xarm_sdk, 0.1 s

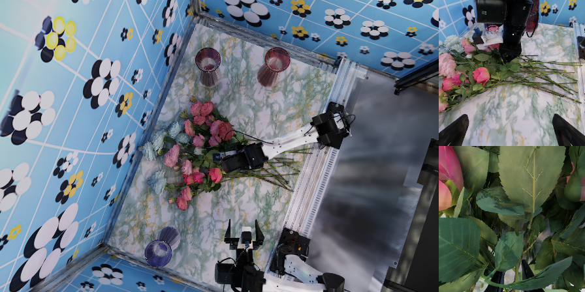R 349 -4 74, 20 8 -98, 35 -94 0, 18. L 245 217 220, 31 -83 -47, -94 -35 0, 92. Camera 405 40 1210, 2 -6 -100, -93 -36 0
right.set_servo_cartesian([348.9, -4.1, 74.1, -179.8, -12.5, 20.5])
right.set_gripper_position(164)
left.set_servo_cartesian([245.1, 216.8, 219.8, 180.0, -61.9, -69.6])
left.set_gripper_position(843)

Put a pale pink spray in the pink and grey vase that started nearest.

right.set_servo_cartesian([352.4, -5.0, 59.5, -180.5, -11.7, 20.8])
right.set_gripper_position(159)
left.set_servo_cartesian([245.1, 216.8, 219.7, 180.0, -61.8, -69.6])
left.set_gripper_position(847)
